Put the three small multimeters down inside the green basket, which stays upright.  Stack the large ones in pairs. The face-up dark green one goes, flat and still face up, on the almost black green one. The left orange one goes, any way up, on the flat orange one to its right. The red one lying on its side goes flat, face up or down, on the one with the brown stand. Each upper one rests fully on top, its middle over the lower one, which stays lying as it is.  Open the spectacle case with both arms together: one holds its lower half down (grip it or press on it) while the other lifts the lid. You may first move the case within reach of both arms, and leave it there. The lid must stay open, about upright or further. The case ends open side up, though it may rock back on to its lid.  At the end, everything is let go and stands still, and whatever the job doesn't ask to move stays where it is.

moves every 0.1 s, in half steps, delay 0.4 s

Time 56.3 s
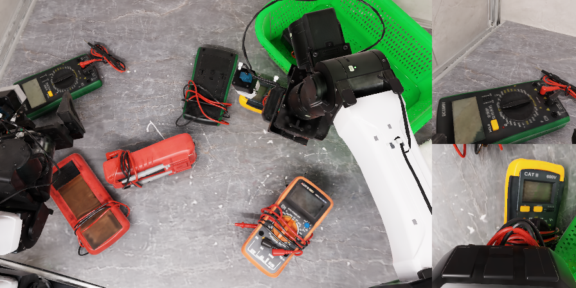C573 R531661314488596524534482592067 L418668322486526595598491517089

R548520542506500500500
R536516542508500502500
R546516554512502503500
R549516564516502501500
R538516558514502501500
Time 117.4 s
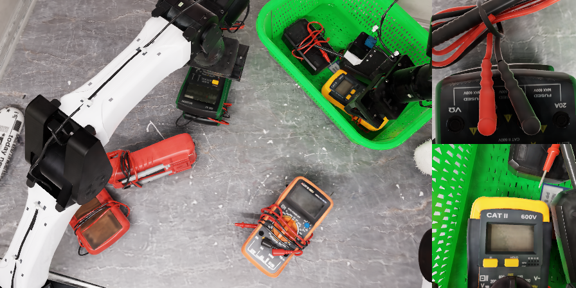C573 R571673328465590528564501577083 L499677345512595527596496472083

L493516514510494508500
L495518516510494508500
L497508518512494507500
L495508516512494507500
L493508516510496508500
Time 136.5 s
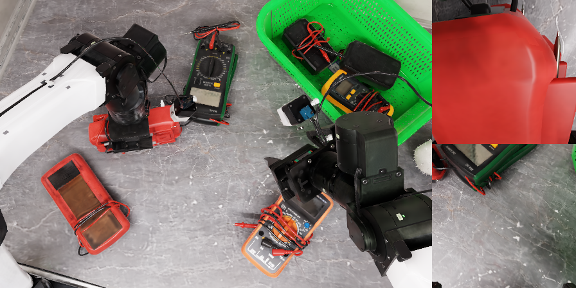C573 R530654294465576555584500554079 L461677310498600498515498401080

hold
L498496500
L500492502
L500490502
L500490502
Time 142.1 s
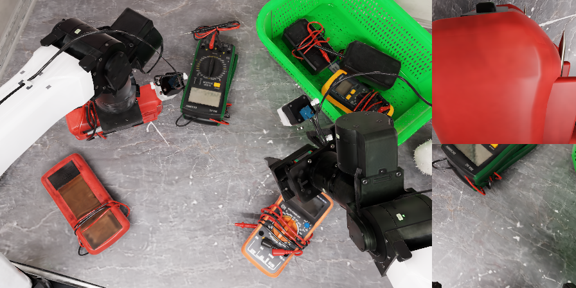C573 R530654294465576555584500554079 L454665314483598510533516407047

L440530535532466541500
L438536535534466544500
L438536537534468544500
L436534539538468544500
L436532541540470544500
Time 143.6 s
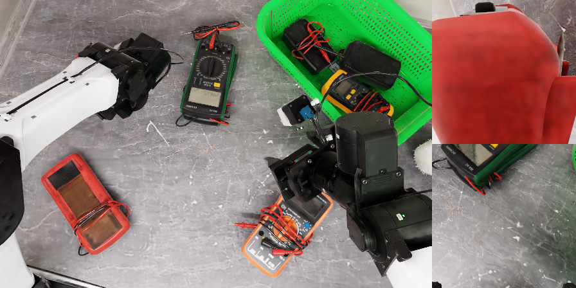C573 R530654294465576555584500554079 L431672330430562535551579465047

L470522505509496528500
L470526503507496528500
L470528501505498528500
L470520501505498528500
L470514499505498528500
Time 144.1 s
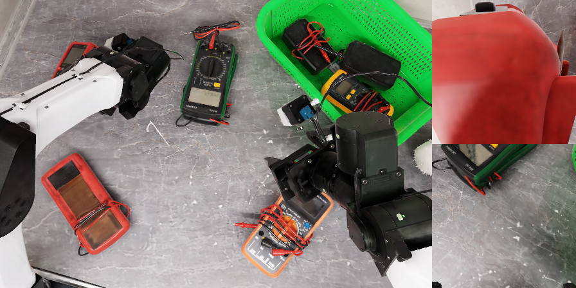C573 R530654294465576555584500554079 L428674333424553537549584479047

L470510499505498526500
L470508499503498526500
L470508497503498526500
L472506499503498526500
L474504499503498524500
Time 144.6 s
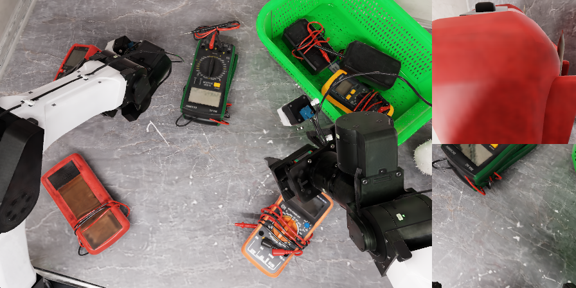C573 R530654294465576555584500554079 L428677333423552537549585480047

L480502499501498520500
L484498497501498514500
L490496498502498508500
L494494498
L500492500
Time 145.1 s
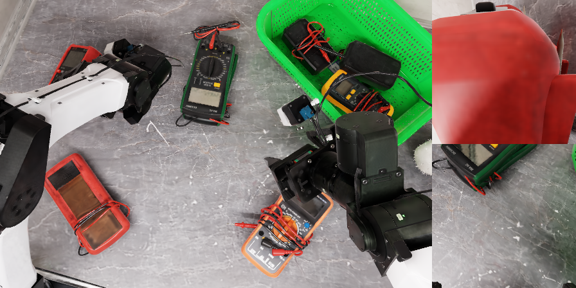C573 R530654294465576555584500554079 L426678334420547538543588481047

L502494500
L502494500
L502494502
L504496502
L504496502
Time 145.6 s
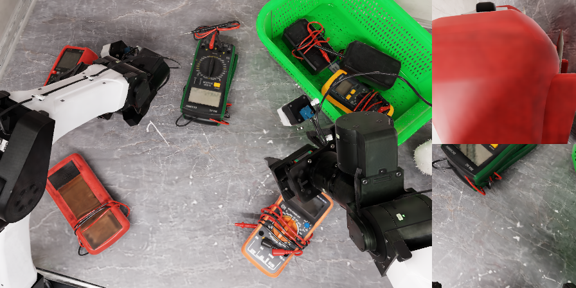C573 R530654294465576555584500554079 L424679333418543537540590483047

L504496502
L504496504
L504498504
L504498504
L502498504
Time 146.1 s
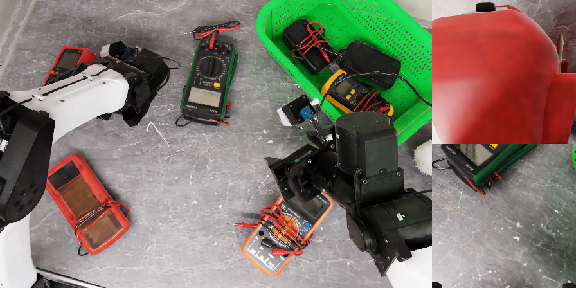C573 R530654294465576555584500554079 L423678333417543537539590482047

L502498502
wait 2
L500498502500500500524
L500498502500500500524
L502502500500500500515
L502510496
L502510496
L500510496
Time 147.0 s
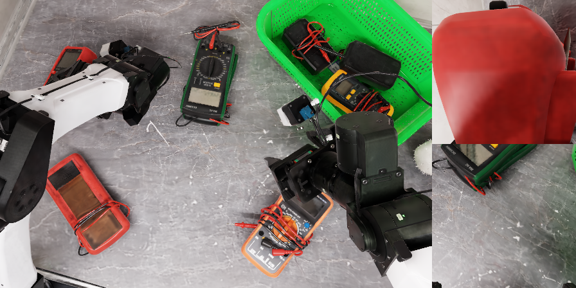C573 R530654294465576555584500554079 L423677334417541537538591483062

L500510496
L500510496
L521508489
L539506480
L553504472
L563502469
L549480470493498484500
L535460472485496473500
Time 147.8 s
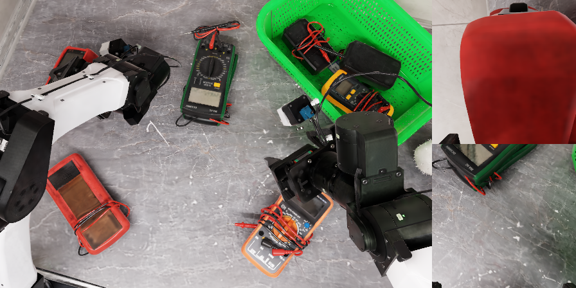C573 R530654294465576555584500554079 L424677333416540537537591484070

L521440473478496461500
L517420475476496451500
L513434479480496459500
L505466480481498471500
L501500478481498483500
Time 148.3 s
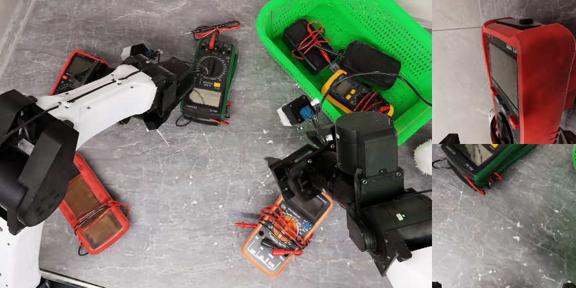C573 R530654294465576555584500554079 L435675331419544539540590481070

L501516478482500489500
L501512482486498491500
L501510484488498491500
L499508486490498492500
L498504492494498494500
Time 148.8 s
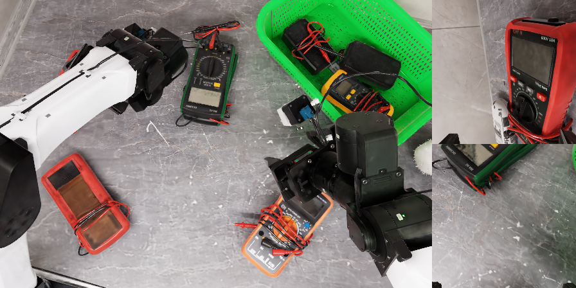C573 R530654294465576555584500554079 L437664330427558536554581478070

L500500496
L500496496
L500494498
L500494500
L500494500
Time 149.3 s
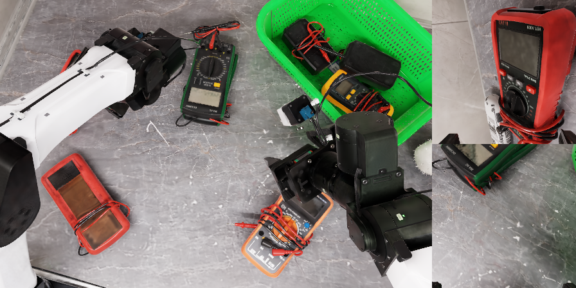C573 R530654294465576555584500554079 L437666328429562532557578474070

hold
hold
hold
L494498502497502488500
L488498501491502474500
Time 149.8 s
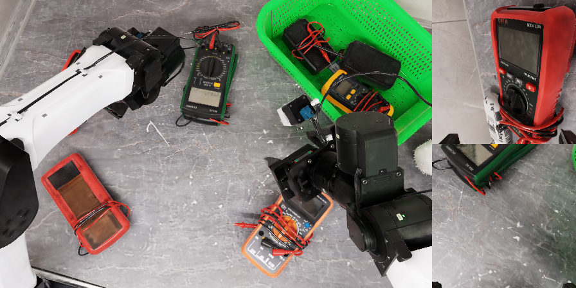C573 R530654294465576555584500554079 L437665328429563531558577474070

L484496503488502461518
L486496509488502453518
L492504510486506451510
L498512508484508449500
L500514508482510449500
L504512510482510447500
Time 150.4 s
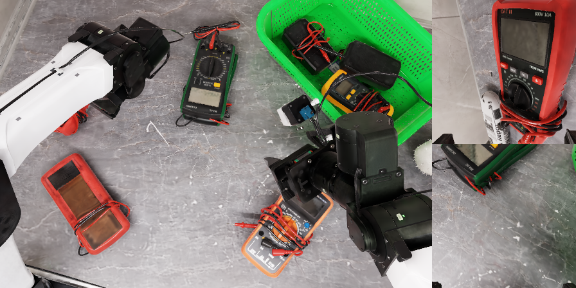C573 R530654294465576555584500554079 L433664327436572528566570472083

L506508510484510447500
L507504512486510445500
L513496517494510458500
L515490517496510460500
L515488517496510460500
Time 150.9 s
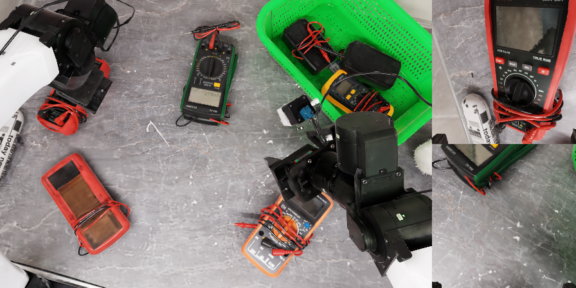C573 R530654294465576555584500554079 L428664326459589518583545466087

L513486515496510464500
L505486516496508462500
L505490514494508462500
L507492512494508464500
L511498513495508474500
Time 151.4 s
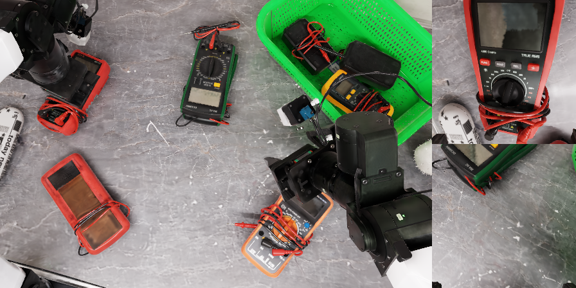C573 R530654294465576555584500554079 L426665326482598511590521462087

L517506513497508482500
L519510513499508488500
L515510515498506490500
L513510517500504492500
L511510517500504494500
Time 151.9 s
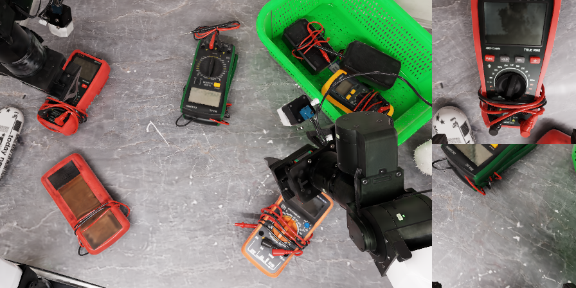C573 R530654294465576555584500554079 L423662326497600508592506462087

L507510516
L505510512
L504506510
L502502508
L500498506
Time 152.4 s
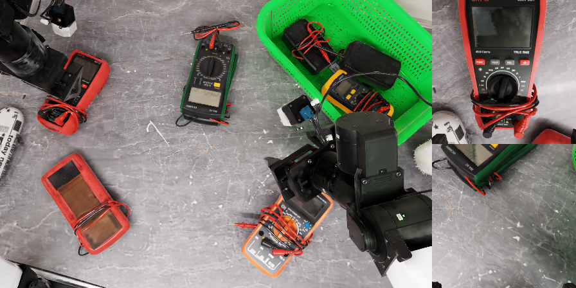C573 R530654294465576555584500554079 L425662327502600507592501460087

hold
hold
hold
hold
L496518504
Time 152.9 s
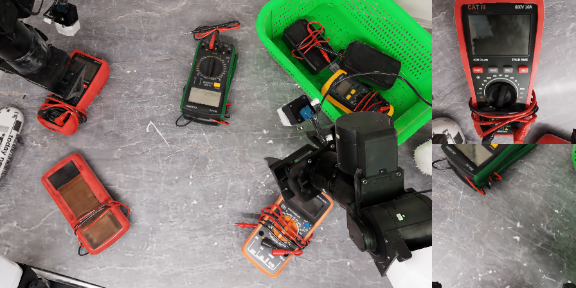C573 R530654294465576555584500554079 L426663328503600507591500459087

L494534508500502500500
L492546508
L490550502
L494546496
L496538496
L498534494
L498532494
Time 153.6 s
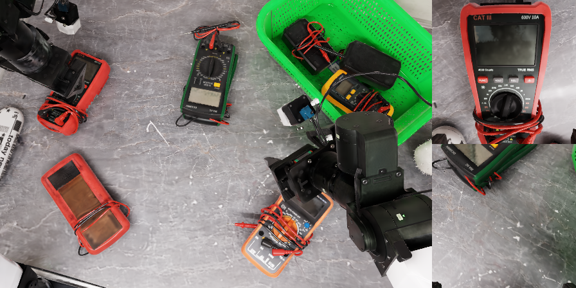C573 R530654294465576555584500554079 L425666330503600509591501459087

L498534492
L496534492
L496532490
L496526490
L498520490
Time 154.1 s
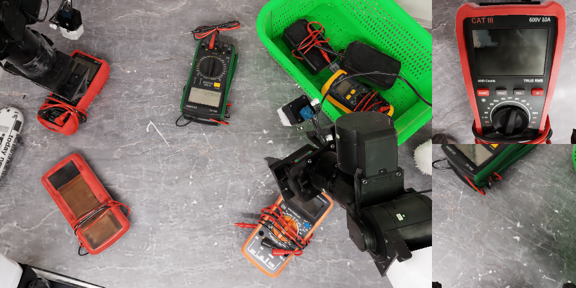C573 R530654294465576555584500554079 L425671331503600509591501458087

L499516488
L499516486494500500500
L499516486494502500500
L499516486494502500500
L499514488
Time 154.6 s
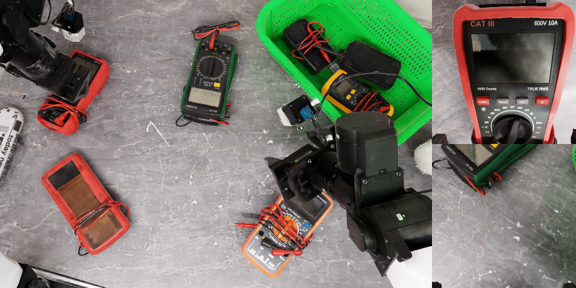C573 R530654294465576555584500554079 L425673331503599510591501458087

L498510492
L498504496
hold
hold
hold
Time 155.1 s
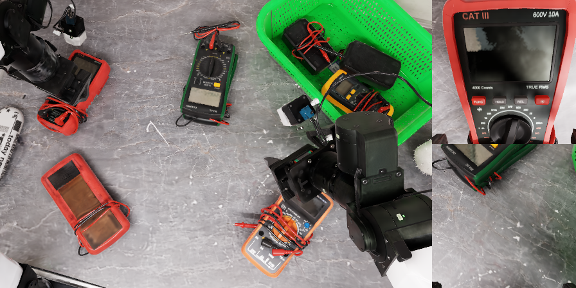C573 R530654294465576555584500554079 L424674330503600508591501457087

hold
L500512500
L500524500
L500532500
L502536504
L502534506
L502528508
L502522508
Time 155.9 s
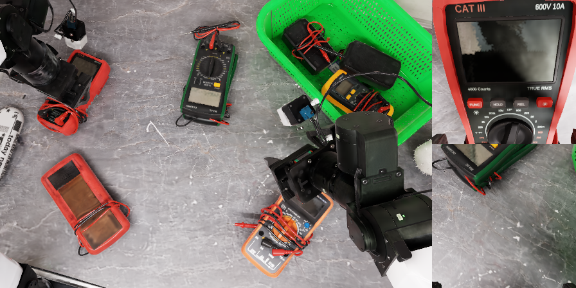C573 R530654294465576555584500554079 L424677329503600507590500457087

L502514508
L500512506
L500514504
L500518502
L500520502
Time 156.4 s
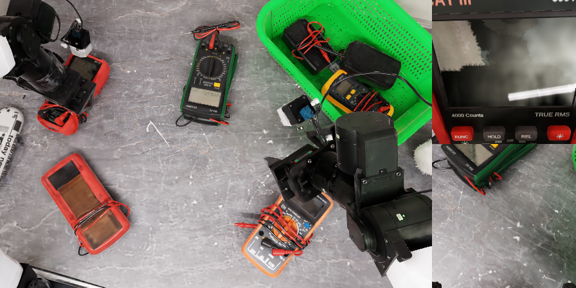C573 R530654294465576555584500554079 L424683329503600506590500457087

L500514502
L500506504
L500500504
L500500504
hold
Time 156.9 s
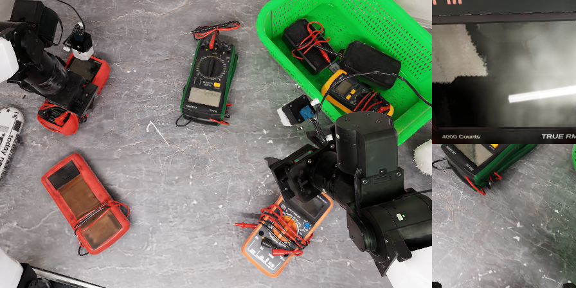C573 R530654294465576555584500554079 L424686329503600507590500457088

hold
L500500502500500500494
L500500502500500500494
L502498502500500500489
L500498502500498500489
L502498502500500500489
L504498502500500500489
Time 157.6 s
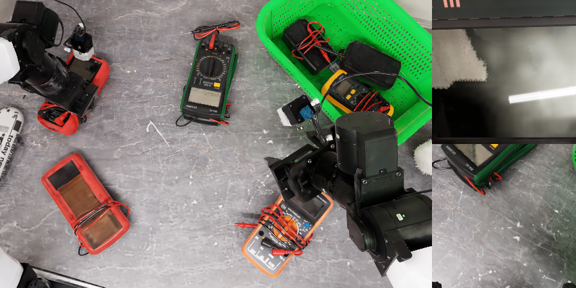C573 R530654294465576555584500554079 L424687329503600507590500457086

L502498502500500500494
L502498500500500500494
L502498500500500500494
L502498500500500500504
L502488502
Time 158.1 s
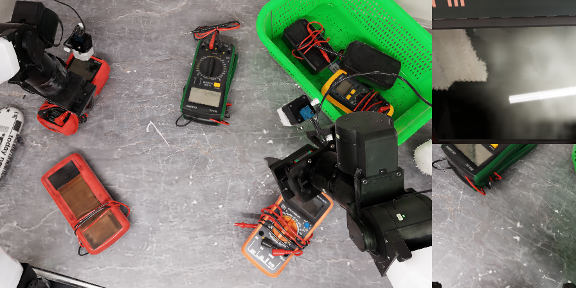C573 R530654294465576555584500554079 L424687329503600507591500458079

L502478502
L500456500
L500438500
L500418504
L502404508508500500500
L500418506508500500500
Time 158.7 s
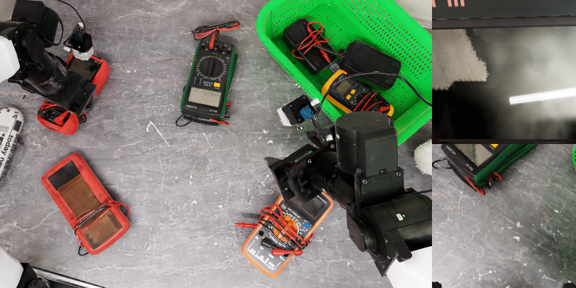C573 R530654294465576555584500554079 L424687329503600506591500458079

L500436502508500500500
L498450498508498500500
L498454500510498500500
L500454506512498499500
L500454510514498499500
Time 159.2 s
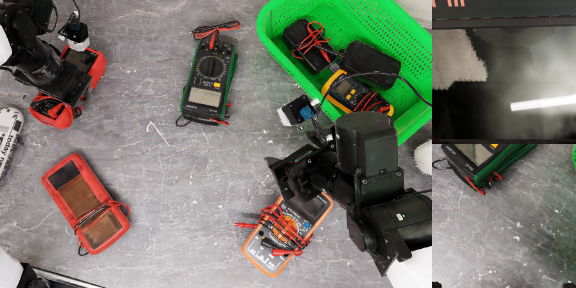C573 R530654294465576555584500554079 L424679330503600503591499458079

L500456510514498499500
L502464510512500499500
L502480508508500500500
L500496506
L500506502
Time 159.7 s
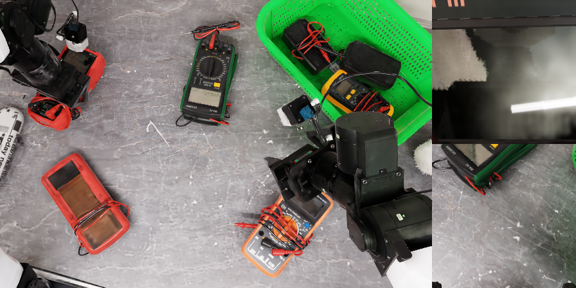C573 R530654294465576555584500554079 L424677328503600503591499458079

L498508502
L500508500
L498508500
L500506502
L498506502
L500506500
L498506500
L498508500
L498506498
L500506498
L500506496
